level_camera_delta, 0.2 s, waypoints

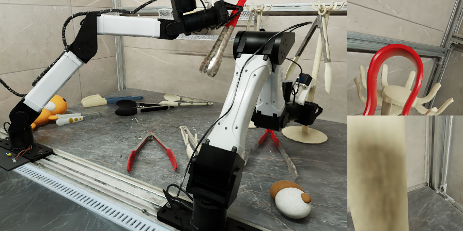R 450 274 818, 87 6 49, 49 1 -87, 45. L 210 -25 927, 94 -23 26, 19 -27 -94, 8. Camera 372, 0 34 94, 100 0 0

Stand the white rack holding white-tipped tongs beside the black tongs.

R498506504496498501499 L510517501501500501492
